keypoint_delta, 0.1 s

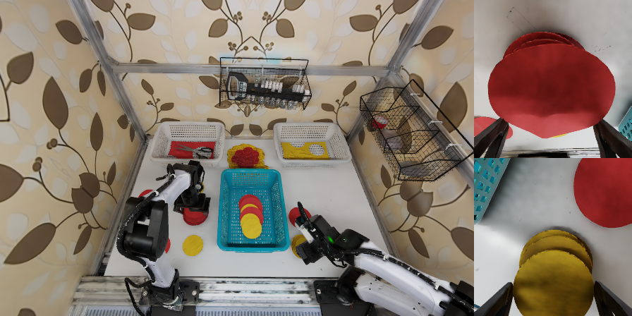R 270 856 244, -15 95 26, 86 0 50, 81. L -171 832 373, 1 99 -12, 100 -1 -6, 88. Camera 900, 0 79 62, 100 0 0

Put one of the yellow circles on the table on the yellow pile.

R500499503498495519492495510 L497521501493500492503499493
